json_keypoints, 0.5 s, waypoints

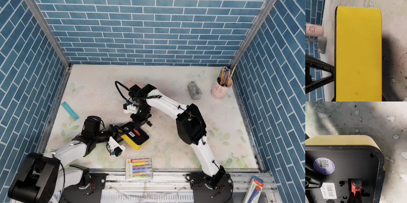R 253 62 72, -39 32 -86, 65 -57 -50, 0. L 216 121 63, 28 -83 -48, -42 35 -84, 41. Camera -98 -5 909, 52 -2 -85, 0 -100 2
{"right": {"points": [299.7, 24.0, 176.2, 246.3, 67.6, 77.5, 259.4, 56.2, 67.4]}, "left": {"points": [182.6, 220.3, 121.0, 203.4, 131.3, 37.4, 228.9, 110.2, 88.5]}}

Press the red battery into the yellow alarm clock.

{"right": {"points": [296.3, 25.1, 174.0, 243.2, 69.0, 75.3, 256.2, 57.6, 65.2]}, "left": {"points": [184.3, 220.8, 121.1, 212.1, 124.2, 54.8, 220.6, 117.2, 71.5]}}
